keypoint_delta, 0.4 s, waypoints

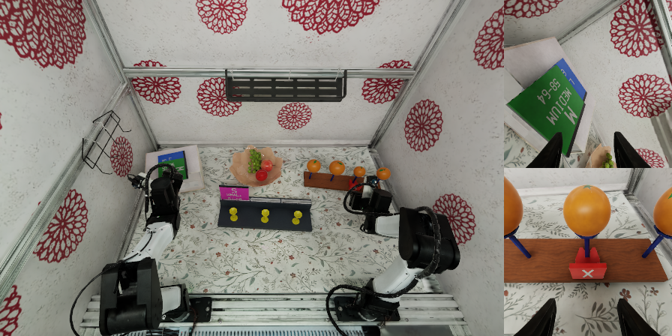R 463 833 534, 12 50 86, 99 0 -14, 59. L -301 678 518, -25 23 94, 43 -84 32, 49. Camera 894, 0 78 63, 100 0 0

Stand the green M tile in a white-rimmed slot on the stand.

R500500500496500501504500499 L538604500415442461474446506
